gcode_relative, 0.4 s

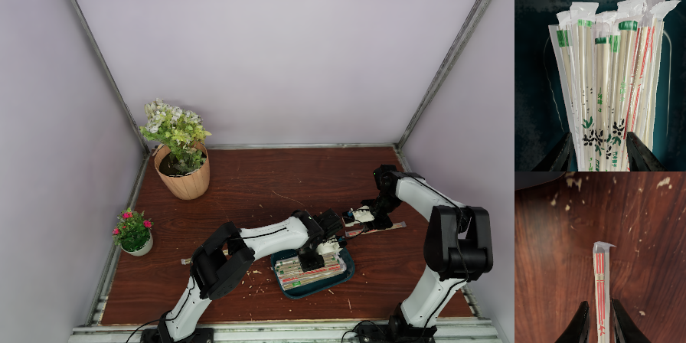R 327 -291 51, -4 17 -99, 99 16 -1, 19. L 218 -86 42, 3 -16 -99, -98 -20 0, 49. Camera -102 75 896, 62 0 -78, -2 -100 -1

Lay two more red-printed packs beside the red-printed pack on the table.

T1 G91 G1 X0.0 Y0.0 Z0.0 A0.0 B0.0 C0.0 S17.7
T2 G91 G1 X0.4 Y-0.2 Z-0.2 A0.0 B0.0 C0.0 S47.8
